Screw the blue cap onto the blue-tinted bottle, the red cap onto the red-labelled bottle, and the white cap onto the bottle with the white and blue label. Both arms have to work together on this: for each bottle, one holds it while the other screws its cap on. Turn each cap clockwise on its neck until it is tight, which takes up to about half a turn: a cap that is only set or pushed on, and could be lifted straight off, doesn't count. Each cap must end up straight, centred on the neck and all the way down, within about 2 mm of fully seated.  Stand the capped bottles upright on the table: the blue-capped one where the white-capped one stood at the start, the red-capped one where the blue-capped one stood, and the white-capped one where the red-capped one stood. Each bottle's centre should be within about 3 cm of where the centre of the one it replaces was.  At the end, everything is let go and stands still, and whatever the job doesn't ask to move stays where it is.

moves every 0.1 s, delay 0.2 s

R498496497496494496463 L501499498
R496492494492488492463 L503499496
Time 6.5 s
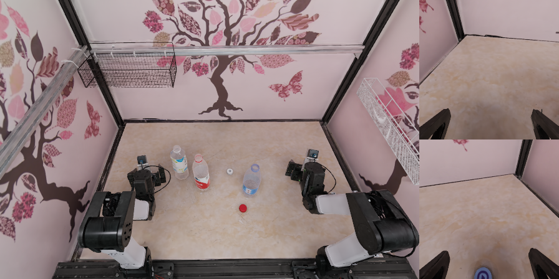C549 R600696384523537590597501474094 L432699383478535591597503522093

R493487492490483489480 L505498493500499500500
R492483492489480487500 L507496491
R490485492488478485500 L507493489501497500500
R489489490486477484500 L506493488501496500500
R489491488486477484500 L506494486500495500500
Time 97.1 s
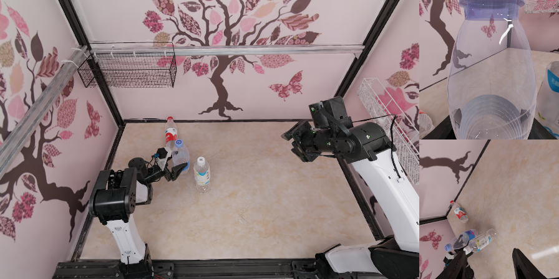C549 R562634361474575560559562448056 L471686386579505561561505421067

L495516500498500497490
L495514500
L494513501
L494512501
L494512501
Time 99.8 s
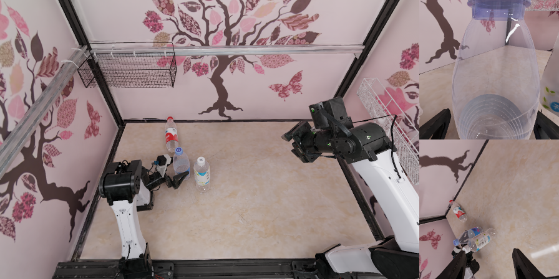C549 R562635361474576560560561448056 L469698385580504560560499420092

L470492474500500501500
L478488477
L478481486502501502500
L475480493501500502500
L472481496499498502500
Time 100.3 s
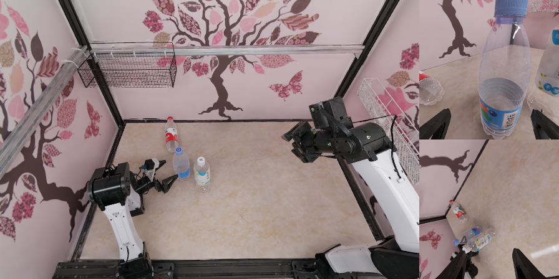C549 R562635361474576560560561448056 L457697381577504563564498423092

L471479506498496502500
L474480515496495501500
L477481520495495501500
L479486523495495500500
L483490523495496499500
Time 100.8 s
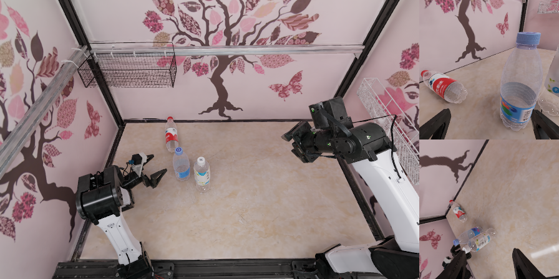C549 R562635361474576560559561448056 L446689384573505568568502427092

L486493522496496499500
L488496519496496498500
L491501513496497498500
L493505511495498498500
L494505511496498498500
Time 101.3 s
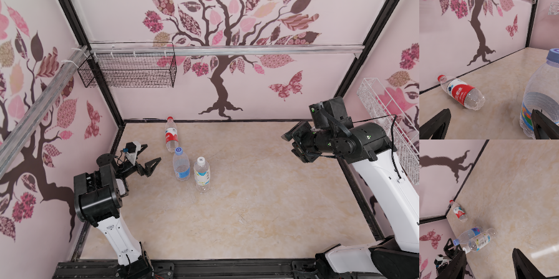C549 R562635361474576560559561448056 L440683393570506571571504430092

L494504512496499498500
L495504511496499498500
L496503510496499498500
L496503509497499498500
L497503509497499498500
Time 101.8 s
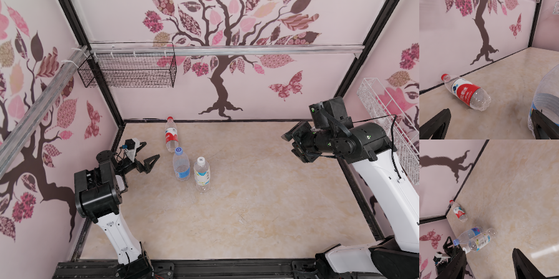C549 R562635361474576560559561448056 L438684397570506571571502430092

L498504506497499498500
L499502504497500498500
L500501502497500499500
L500501502497500499500
L501502501497500499500
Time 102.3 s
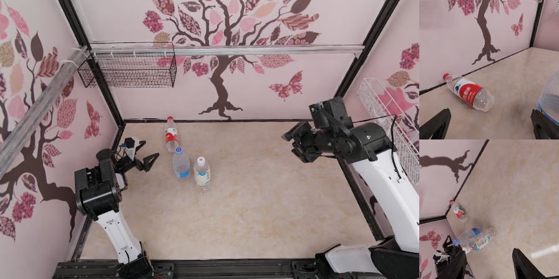C549 R562635361474576560559561448056 L436685399570506572572502430092

hold
hold
hold
hold
L500498501
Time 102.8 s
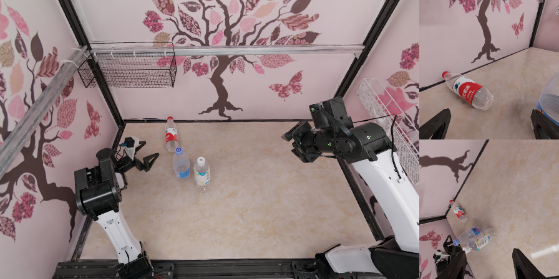C549 R562635361474576560559561448056 L436685399570508571572499430092

L500498500
L500498500
L500498500
L500498500
L502501507496494502500
L503503515492489504500
L505505521487484506500
